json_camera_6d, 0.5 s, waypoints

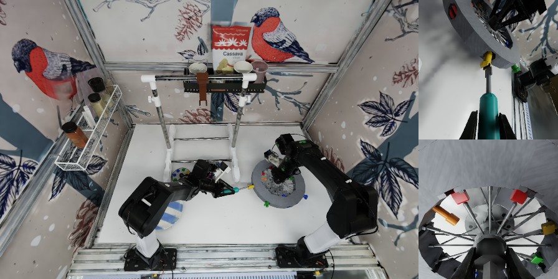R 320 181 844, -2 62 79, 83 -43 36, 32. L 100 232 827, 93 29 24, 21 12 -97, 21. Camera 894, 1 -63 -77
{"right": {"position": [0.320, 0.181, 0.844], "rotation": [-0.555, -0.661, 0.504, 0.832, -0.425, 0.357], "gripper": 0.032}, "left": {"position": [0.100, 0.232, 0.827], "rotation": [0.307, -0.951, -0.051, 0.209, 0.119, -0.971], "gripper": 0.021}}

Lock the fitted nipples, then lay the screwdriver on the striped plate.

{"right": {"position": [0.319, 0.181, 0.844], "rotation": [-0.554, -0.662, 0.505, 0.832, -0.424, 0.356], "gripper": 0.000}, "left": {"position": [0.099, 0.234, 0.827], "rotation": [0.310, -0.950, -0.047, 0.211, 0.117, -0.970], "gripper": 0.000}}
